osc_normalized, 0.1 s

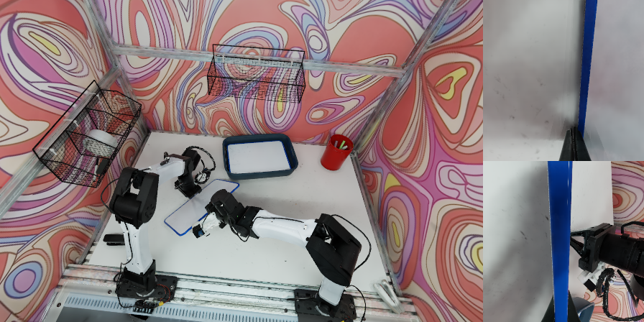R 260 123 116, 47 62 -63, 39 49 78, 6. L 358 233 13, 2 1 -100, -62 -79 -2, 0. Camera -116 -9 881, 63 3 -78, 8 -100 3

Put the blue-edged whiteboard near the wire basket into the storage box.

[-0.001, -0.004, 0.049, 0.025, -0.021, -0.001, 1.00, 0.030, 0.035, 0.026, 0.000, 0.000, 0.000, 1.00]
